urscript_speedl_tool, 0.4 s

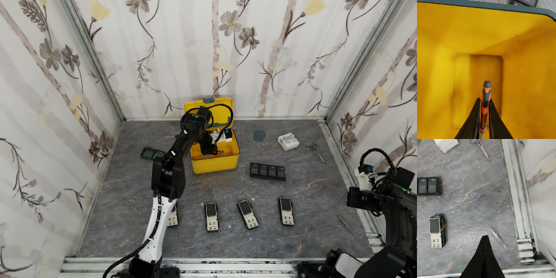R 507 765 338, 0 89 46, 98 8 -17, 0. L 16 816 586, 42 91 4, 17 -4 -98, 13. Camera 904, -1 78 63, 100 2 0

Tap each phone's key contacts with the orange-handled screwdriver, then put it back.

speedl(in_tool([0.000, 0.000, 0.000, 0.00, 0.00, 0.00]), a=5) # right
rq_move(255) # right
speedl(in_tool([0.056, 0.020, -0.128, -0.01, 0.32, 0.00]), a=5) # left
rq_move(255) # left
